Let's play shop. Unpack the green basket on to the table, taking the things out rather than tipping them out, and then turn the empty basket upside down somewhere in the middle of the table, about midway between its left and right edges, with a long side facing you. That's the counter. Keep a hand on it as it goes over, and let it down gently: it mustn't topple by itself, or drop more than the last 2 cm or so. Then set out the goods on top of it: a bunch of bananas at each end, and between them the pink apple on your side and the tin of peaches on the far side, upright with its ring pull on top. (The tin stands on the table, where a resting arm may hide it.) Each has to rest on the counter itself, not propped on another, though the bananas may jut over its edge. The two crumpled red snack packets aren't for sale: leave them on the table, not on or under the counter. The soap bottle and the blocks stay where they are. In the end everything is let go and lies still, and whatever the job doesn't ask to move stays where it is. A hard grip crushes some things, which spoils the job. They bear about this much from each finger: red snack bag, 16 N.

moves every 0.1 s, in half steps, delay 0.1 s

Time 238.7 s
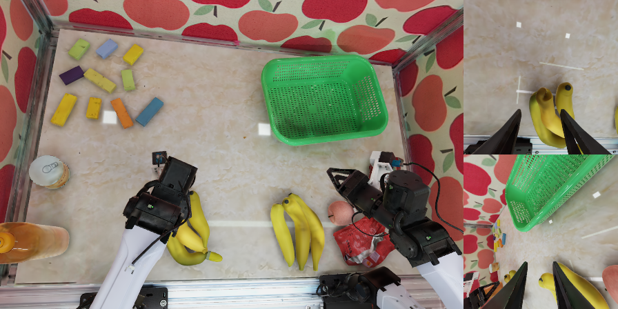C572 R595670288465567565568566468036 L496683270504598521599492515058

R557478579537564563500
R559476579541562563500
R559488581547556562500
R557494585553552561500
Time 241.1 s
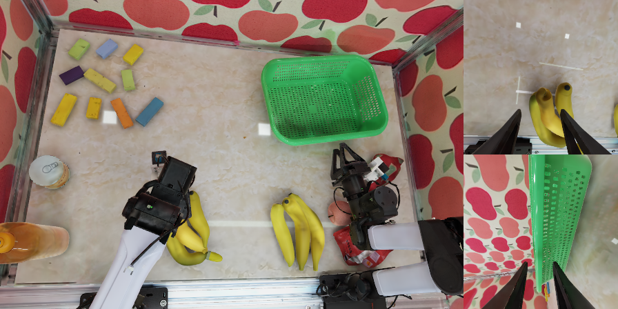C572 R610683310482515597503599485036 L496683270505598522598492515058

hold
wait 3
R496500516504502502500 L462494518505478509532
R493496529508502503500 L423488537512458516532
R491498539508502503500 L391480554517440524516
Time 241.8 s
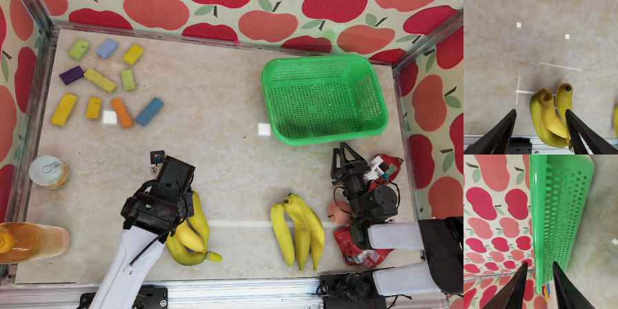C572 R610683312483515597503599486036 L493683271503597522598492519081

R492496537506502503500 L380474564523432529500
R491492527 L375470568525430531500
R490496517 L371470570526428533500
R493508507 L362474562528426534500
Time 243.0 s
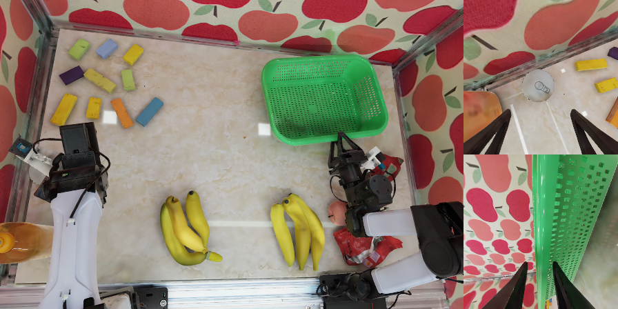C572 R609683318484512598503599488036 L431682286442579520536503593089

L475498505507488513500
L486498502503492508500
L490500499501492506500
L492502497499494506500
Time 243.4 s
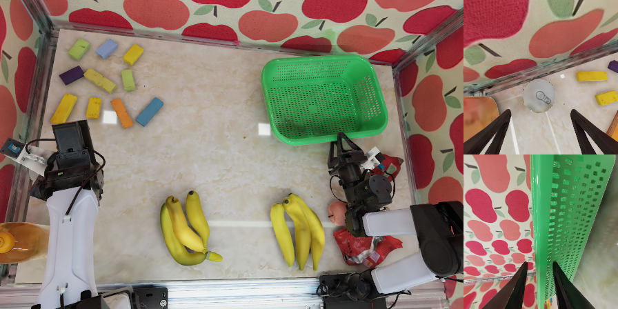C572 R609683318484512598502599488036 L428681288439577520532501595089

L492502497499494506500
L492502497499494506500
L496502498
hold
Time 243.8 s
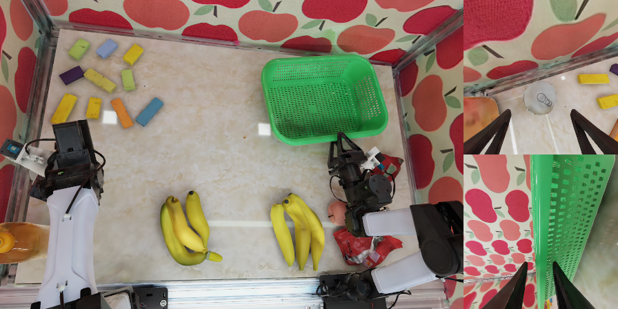C572 R609683318484512598502599488036 L426681287437575519530501596089

hold
hold
hold
hold
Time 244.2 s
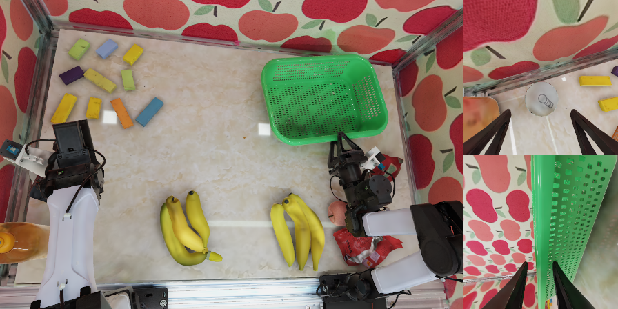C572 R609683318484512598502599488036 L426681287436574518528502596089

hold
R500500500500500500464
R500500500500500500464
R500500500500500500487
R500500500500500500487
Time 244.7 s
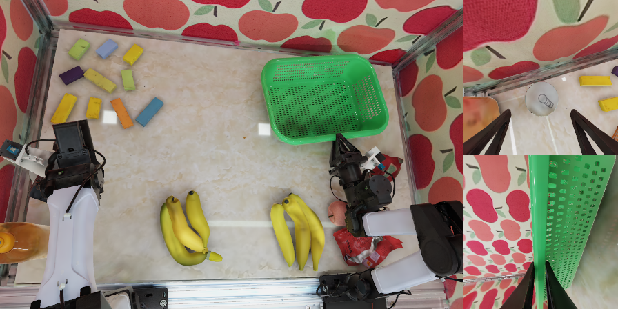C572 R609683318484512598502599488013 L426681287436574518528502596089

R500500500500500500487
R492442499502498484490 L489538507
R484386498505498470490 L477574511
R474368497508496445490 L472594515
R468376498515494427490 L466584518
R470426500510496413490 L471548527510504501500
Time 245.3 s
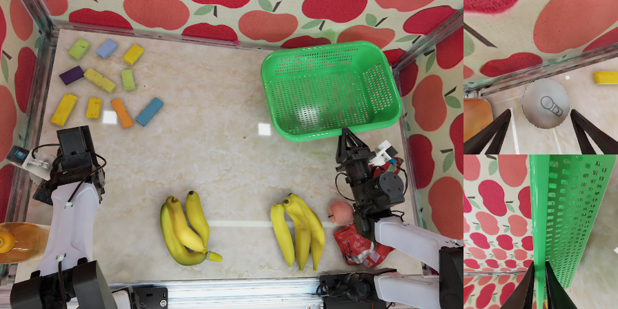C572 R605666318483508598515599495013 L424694286436576513527506596089

R472466497503500406490 L476526529512506501500
R474468495505500402490 L487506527512506499500
R472442497516498401490 L491500521508504499500
R470422499526496402490 L496498514504504498500
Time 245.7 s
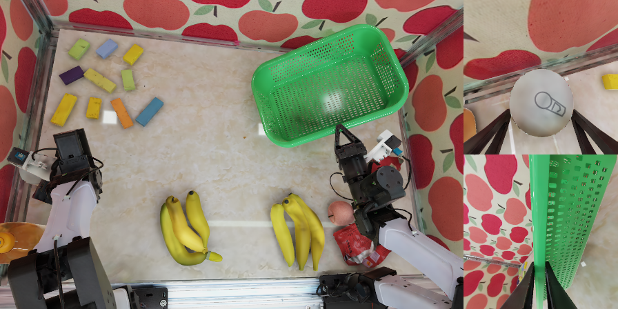C572 R598663317482516597555583496013 L421700288435575516528504596089

R468424498526498402490 L497498510
R466438496524498402490 L497498508
R464444496523500404490 L497498508
R462454494523500404490 L497498508
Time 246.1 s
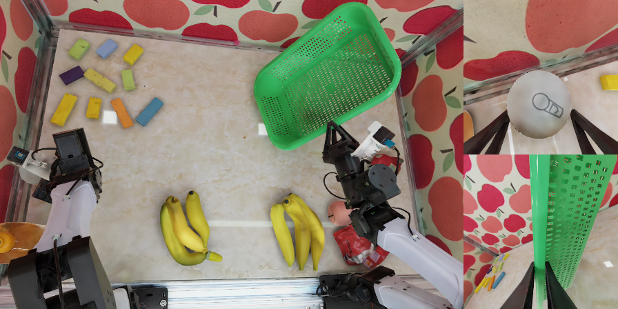C572 R590658316483516597586550507013 L421700289436575517528503596089

R460458495523500404490 L497498506
R458462497523500404490 L499498506
R458468499521502404490 L499496506
R460480495520504402490 L498496504
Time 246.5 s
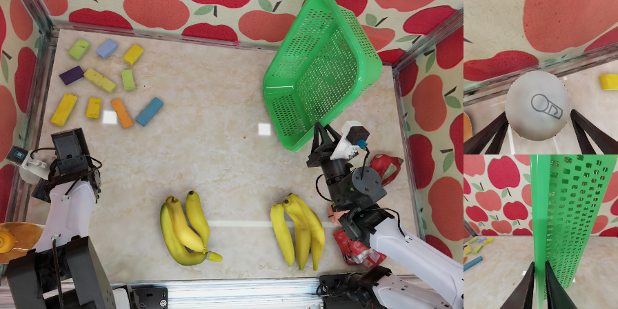C572 R580656315483515597599506516013 L421700289436575517529503596089

R461488491518504401490 L498496504
R461496485514504401490 L498496504
R462502481511502403490 L498496504
R458506477511502405490
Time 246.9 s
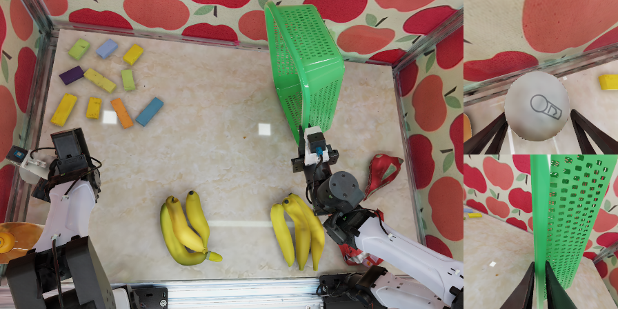C572 R571657312486516598589459520013 L421700289436575518529502596089

R457506475511500405490
R453504472511500407490
R451500472511500409490
R451500468512500413490
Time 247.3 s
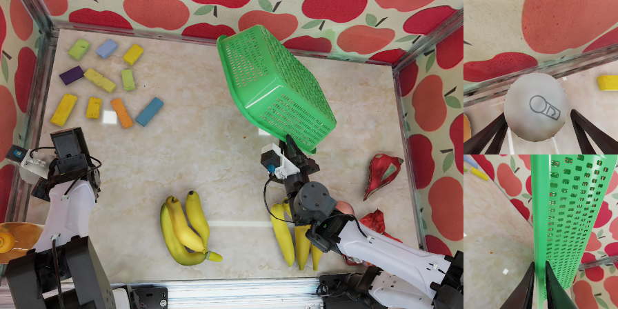C572 R562664306488521597558422524013 L420699289436575518529502596089

R452506464510500413490
R457534439504500418490
R459556417497502423490
R475578419493504443490
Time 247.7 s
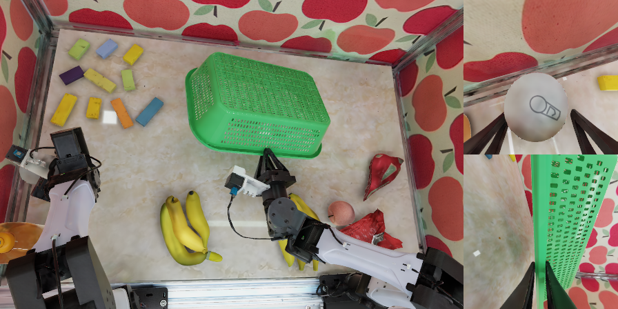C572 R551670297491523597517405525013 L420699289436575518529502596089

R492590435491508461490
R512582469492512479490
R523568493495516493490
R526556503496514496490
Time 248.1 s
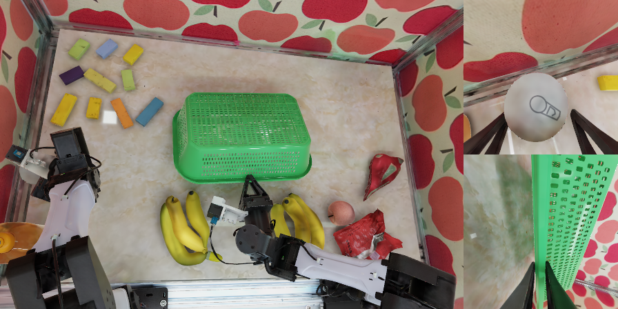C572 R546684286492530595497405530013 L420699289436575518529502596089

R524560499495510493490
R521566496491504493490
R517570492487502492490
R515564492485498492490
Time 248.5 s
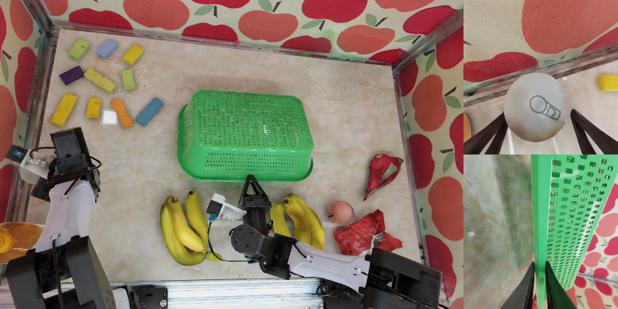C572 R547687287498527596499404527013 L420699289436575518529502596089

R513560491485496492490
R513556491485496492490
R513556491483496492490
R513554491483496492490
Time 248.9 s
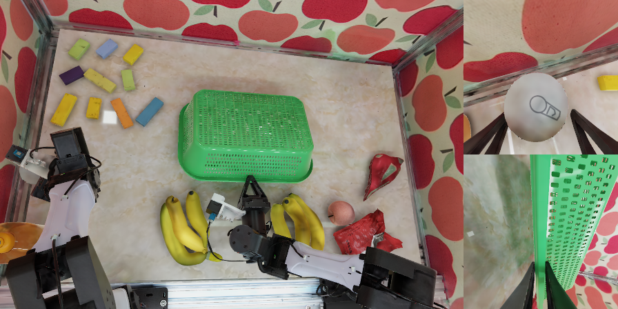C572 R547689287500526597500403526013 L420699289436575518529502596089

R513552491483494492490
R511548493485494492490
R511546493485494490490
R509540495487494490490
